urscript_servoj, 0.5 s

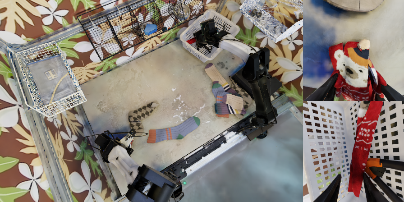R joints 1 148 128 -27 11 85, 655 -322 52, 66 -18 -73, -75 -10 -65, 49. L joints 29 102 58 -45 1 93, 260 444 13, 0 0 -100, -91 -42 0, 70. Camera 207 288 856, 25 -14 -96, -50 -87 0
servoj([0.0170, 2.5825, 2.2271, -0.4712, 0.1974, 1.4822]) # right
rq_move(122) # right
servoj([0.5051, 1.7845, 1.0065, -0.7807, 0.0204, 1.6310]) # left
rq_move(68) # left

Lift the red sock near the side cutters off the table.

servoj([0.0254, 2.4939, 2.2971, -0.6326, 0.2044, 1.4898]) # right
servoj([0.4994, 1.7447, 1.0523, -0.8779, 0.0180, 1.6255]) # left
rq_move(82) # left
